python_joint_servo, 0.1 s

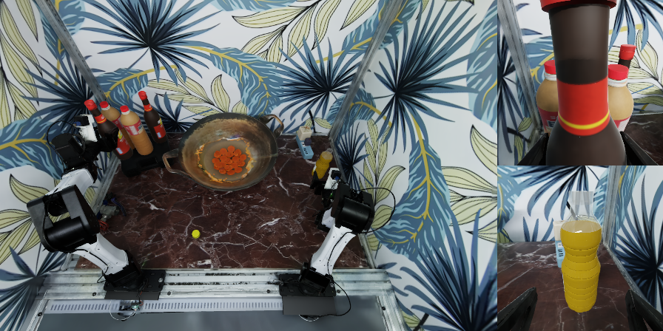R joints -24 116 28 85 -19 0, 423 -424 103, 100 -7 -6, -7 -100 -1, 86. L joints 30 96 63 26 36 2, 478 470 276, 99 -10 -9, -10 -99 4, 66. Camera -128 -67 902, 59 -2 -81, 2 -100 4
right.servo_j([-0.422, 2.017, 0.487, 1.477, -0.324, -0.007])
right.gripper.move(0.086)
left.servo_j([0.528, 1.673, 1.099, 0.459, 0.630, 0.042])
left.gripper.move(0.066)

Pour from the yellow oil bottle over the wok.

left.servo_j([0.530, 1.676, 1.103, 0.490, 0.623, 0.043])
left.gripper.move(0.025)
